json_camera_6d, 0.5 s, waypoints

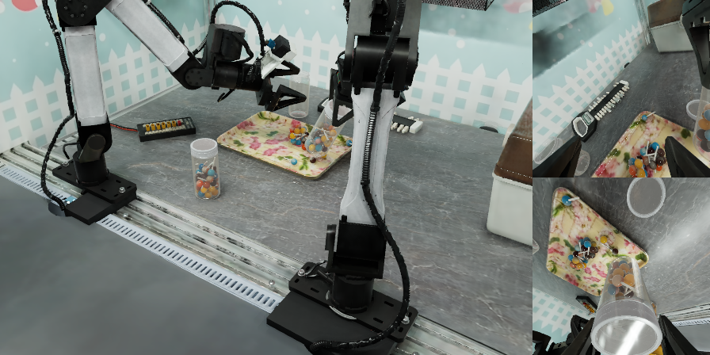R 143 -139 1051, -34 64 69, 1 73 -68, 55. L 67 -209 1142, 94 7 34, 13 84 -53, 79. Camera 629, 0 -84 -55
{"right": {"position": [0.143, -0.139, 1.051], "rotation": [0.940, 0.225, 0.257, 0.010, 0.734, -0.679], "gripper": 0.055}, "left": {"position": [0.067, -0.209, 1.142], "rotation": [0.317, -0.542, -0.778, 0.130, 0.837, -0.531], "gripper": 0.079}}

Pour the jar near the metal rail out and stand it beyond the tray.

{"right": {"position": [0.153, -0.201, 1.115], "rotation": [0.819, 0.555, 0.147, -0.372, 0.708, -0.601], "gripper": 0.040}, "left": {"position": [0.080, -0.178, 1.134], "rotation": [0.450, -0.419, -0.789, 0.115, 0.903, -0.414], "gripper": 0.080}}
